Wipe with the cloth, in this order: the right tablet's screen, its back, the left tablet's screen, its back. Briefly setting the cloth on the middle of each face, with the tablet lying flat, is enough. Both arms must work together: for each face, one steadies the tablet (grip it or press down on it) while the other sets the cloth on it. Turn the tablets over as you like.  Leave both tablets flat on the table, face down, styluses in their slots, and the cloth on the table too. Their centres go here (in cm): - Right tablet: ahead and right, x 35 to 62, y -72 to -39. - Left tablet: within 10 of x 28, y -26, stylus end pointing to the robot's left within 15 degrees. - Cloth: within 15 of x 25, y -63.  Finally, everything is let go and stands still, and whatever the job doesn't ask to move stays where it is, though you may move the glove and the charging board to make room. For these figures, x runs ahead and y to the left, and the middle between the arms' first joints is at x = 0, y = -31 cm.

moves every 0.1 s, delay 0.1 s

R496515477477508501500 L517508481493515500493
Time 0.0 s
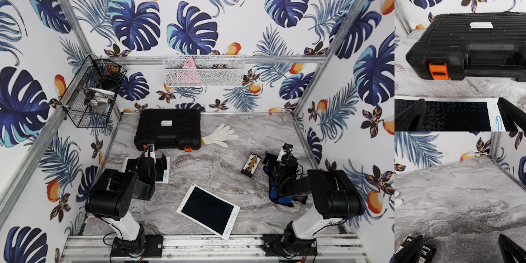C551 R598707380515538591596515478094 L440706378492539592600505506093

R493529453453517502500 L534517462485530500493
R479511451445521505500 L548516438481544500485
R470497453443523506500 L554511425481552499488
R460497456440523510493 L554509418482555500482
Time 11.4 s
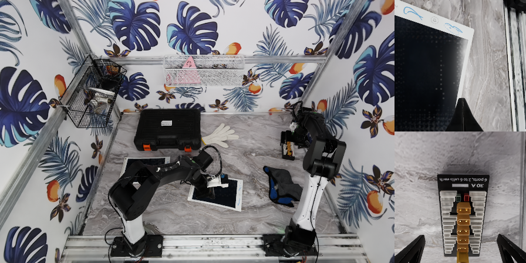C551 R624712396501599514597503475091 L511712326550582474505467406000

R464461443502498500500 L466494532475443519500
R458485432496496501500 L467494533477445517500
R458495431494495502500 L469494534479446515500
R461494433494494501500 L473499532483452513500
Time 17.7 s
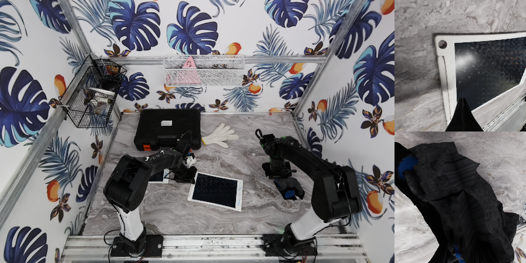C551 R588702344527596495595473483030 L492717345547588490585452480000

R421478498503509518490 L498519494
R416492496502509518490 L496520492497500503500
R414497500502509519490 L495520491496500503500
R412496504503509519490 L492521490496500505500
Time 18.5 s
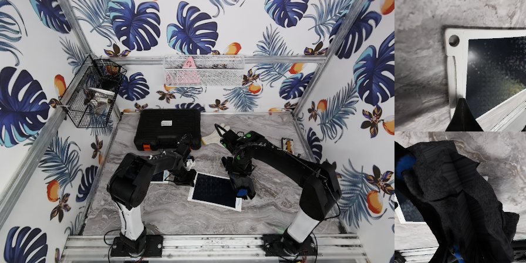C551 R538695342494600501597506478030 L491722344545589487586454481000

R432519517508504517490 L494514492498500505500
R453533515507503512490 L494514493498500505500
R468543512505502508490 L493514493498500505500
R483546508503501504490 L493513494498500504500
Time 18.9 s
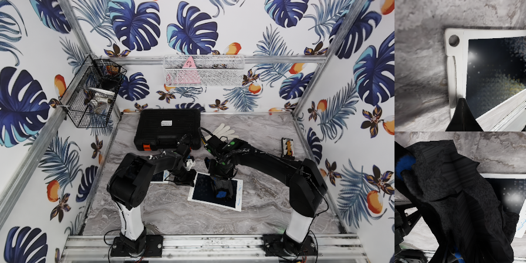C551 R518701343479598506595521477030 L491722344545589487586454481000

R491544507502501502490 L494513493498500504500
R501537501500501498490 L494513493498500504500
R508532496497501495490 L494513493498500504500
R513527493496500492490 L493513493498500504500
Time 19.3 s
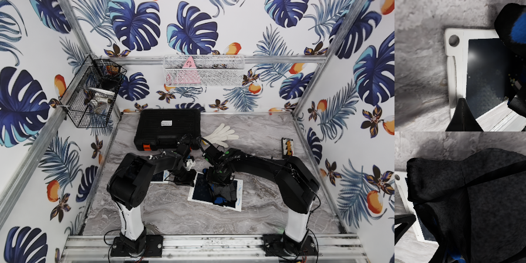C551 R516716342480598505595521476030 L491722344545589487586453481000

R519530488493500489490 L494513493498500504500
R522532486492500488490 L494513493498500504500
R524534485492500487490 L494513493498500504500
R523534485492500487490 L494513493498500504500
R523534485492500487490 L494513493498500504500
R523533485492500487490 L494513493498500504500
R523533484492500487490 L494513493498500504500
R523533484492500488490 L493513493498500504500
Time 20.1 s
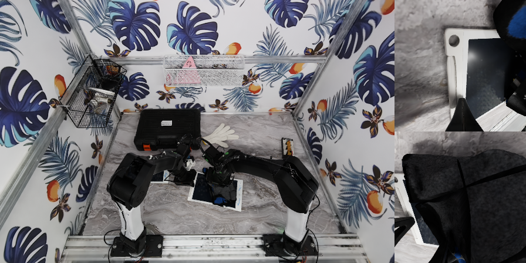C551 R516717343480598505595521476030 L491722344545588487586453481000

R523533484491500488490 L493513493498500504500
R523532483491500488490 L494513493498500504500
R523532483491500487490 L494513493498500504500
R523532483491500487490 L494513493498500504500
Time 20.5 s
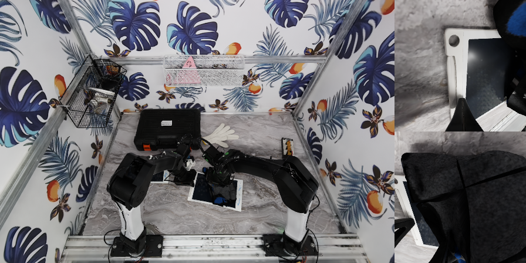C551 R516717343480598506595521476030 L491722344545588487586453481000

R523531482491500487490 L494513493498500504500
R523531482491500487490 L494513493498500504500
R523531482491500487490 L494513493498500504500
R523531482491500488490 L494513493498500504500
R523531482491500488490 L493513493498500504500
R523531481490500488490 L493513493498500504500
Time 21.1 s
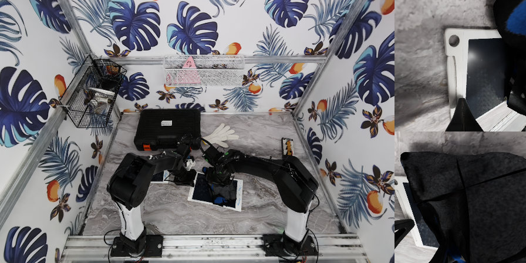C551 R516718343480598506595521476029 L491722344545588487586453481000

R523530481490500487490 L494513493498500504500
R524528480489500487475 L494513493498500504500
R524527479489500488475 L493513493498500504500
R524526479489500488476 L494513493498500504500
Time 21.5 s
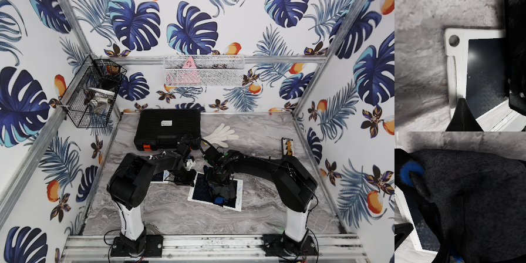C551 R516719344480598507595521475026 L491722344545588487586453481000

R524526479489499488490 L494513493498500504500
R524526479490499488490 L493513493498500504500
R524526479490499488490 L494512493498500504500
R524525479490499488490 L494513493498500504500
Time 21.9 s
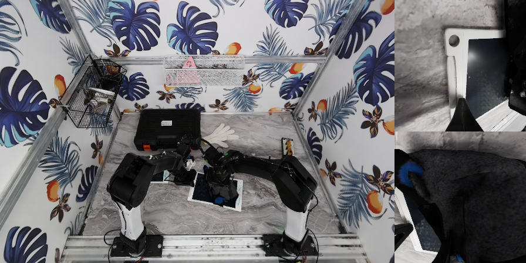C551 R516719344480598507595521475025 L491722344545588487586453481000

R523525479489499488490 L493513493498500504500
R523525479489499488490 L493513493498500504500
R520520480490499490490 L494513493498500504500
R518514482491499491490 L494513493498500504500
R514500485492499493490 L494513493498500504500
R511486487494499495490 L493513493498500504500
R514463487494498494490 L494513493498500504500
R516441489496498495490 L494513493498500504500
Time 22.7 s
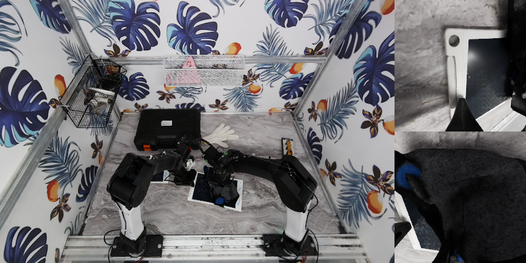C551 R517718343482598505595518474025 L491722344545588487586453481000

R532428490498498493490 L494508493498500503500
R548426491500499492490 L496504493498500503500
R569448488500499488490 L494499495498499504500
R583471489500500484490 L492494496499499506500
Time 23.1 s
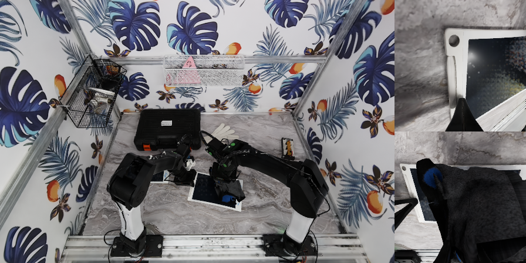C551 R524700339486599502596514475023 L491722344545588487586453481000

R500500500500500500490 L500500500500500500500
R500500500500500500490
R487500505502499503490
R501493506503501502490
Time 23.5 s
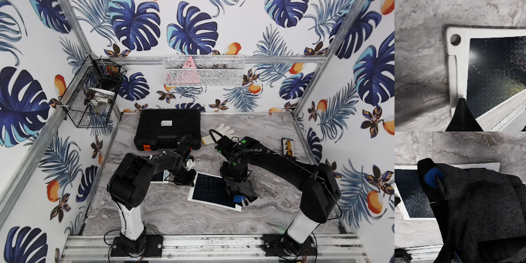C551 R533697337491600500596508474023 L490722344544589487587454481000

R503492506503501501490
R502492506503501501490
R502492505503501501490
R502492505503501501490
R502492505503501501490
R501493505
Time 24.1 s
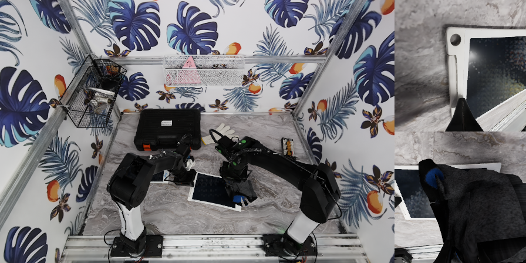C551 R533697338491600500596509474023 L490722344544589487587454481000

R500495504
R500497503
R500498502
hold
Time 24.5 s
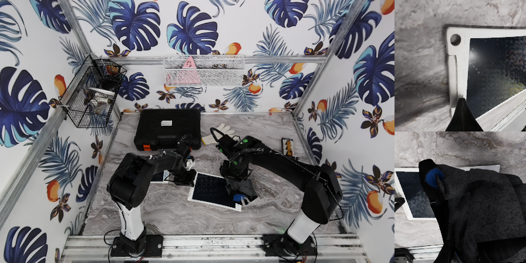C551 R533696338490599502596510473023 L490722344544589487587454481000

hold
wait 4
R520497495500499495490
R540494490500498490490
R565495485498498485490
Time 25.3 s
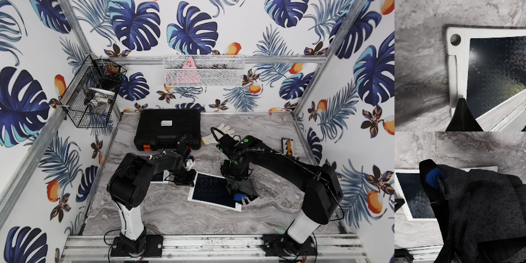C551 R535694339491600503596509473023 L490722344544589487587454481000

R582500479495498481490
R590505478493498479490
R590507477492497479490
R587507479492497480490 L494496498500499504500
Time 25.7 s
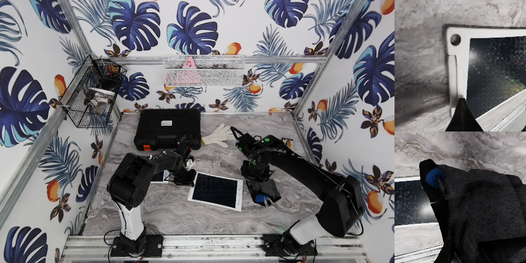C551 R559691335506600503595496469023 L490722344544589487587454481000

R585506482493497481490 L489493496499498507500
R575515487495497483490 L480493499502498520500
R566523492497498485490 L471492502506498533500
R549540495497498489490 L473492506509499537500
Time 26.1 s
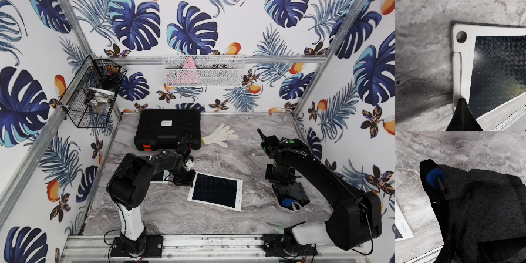C551 R586693331522598498591479464023 L489722343537592488590461482000

R536551501499498492490 L475492508511500537500
R520554502500498495490 L485493508508500527500
R509551503500498497490 L494495507506501519500
R503545503499498499490 L496497506503500512500
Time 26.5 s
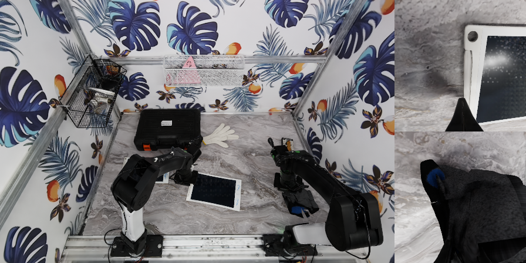C551 R597706328529596495589472463023 L485722344508600496597491477000

R501541501 L497496504502500507500
R501534498497499499490 L498494504501499504500
R500530495496499499490 L500494504
R499525498497499500540 L501493504
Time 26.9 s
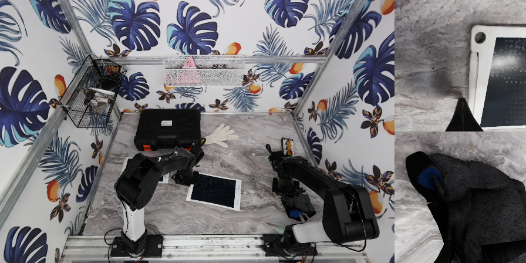C551 R598713326531595492588469465022 L483722345501600497597498477000

R498521501499499501540 L501494504
R497518503500499502540 L501495503
R497512499499499501515 L500497501
R498511495497499501509
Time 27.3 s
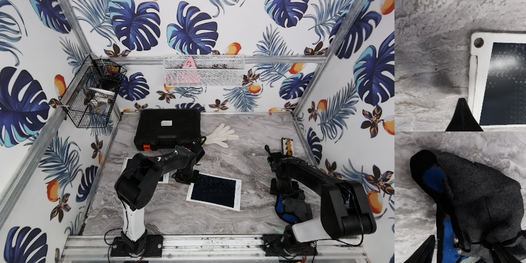C551 R598716328531595494588469465069 L484721346500600498597499478000

R498511493496499501500
R499511492496499501500
R498511491495499501500
R498509492496499501500
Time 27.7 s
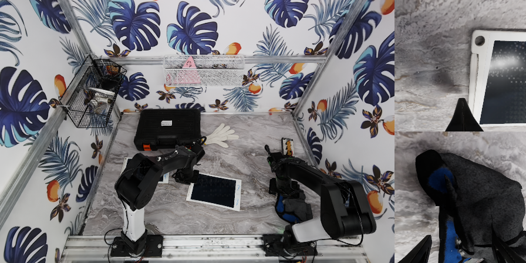C551 R598717328531595494588469465074 L483721345499600497597500478000

R499506494497500501500
R499503497
R499501498
R499501498
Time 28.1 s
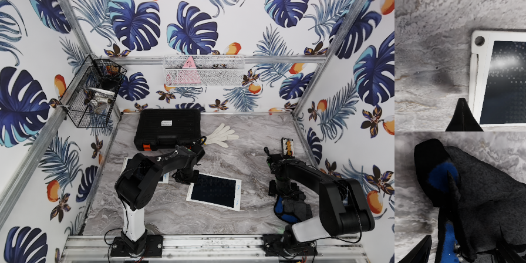C551 R598719327531595492589469466074 L483721345499600497597500478000

hold
hold
hold
hold
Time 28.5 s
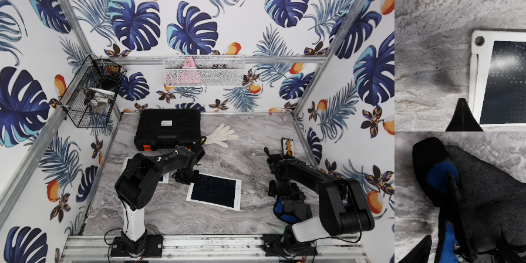C551 R598719327530595492589469466074 L483721346499600497597500478000

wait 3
R499487493496501500500
R497474487492503500500
R482457493494504502507
R468445503499504505507
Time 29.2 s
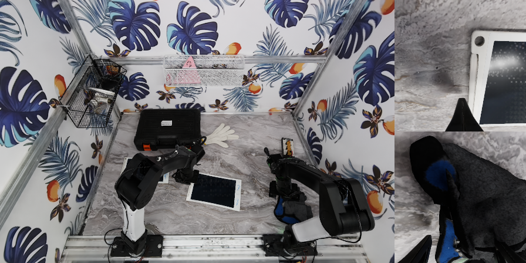C551 R597716324529595486589468467075 L483721346499600497597500478000

R440452515508501514508
R420463519513500522500
R409489520514497529508
R406507523515497533506
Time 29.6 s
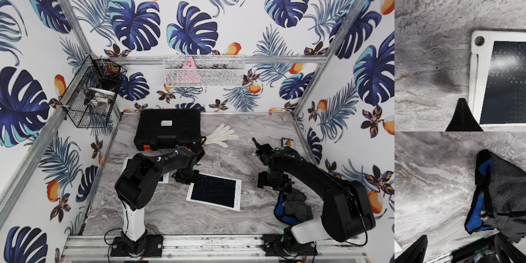C551 R578705330516598494594483469085 L484721346499600497597500478000

R414523520513498529506
R420532516510498523500
R437532511506500514500
R452528510504501507500
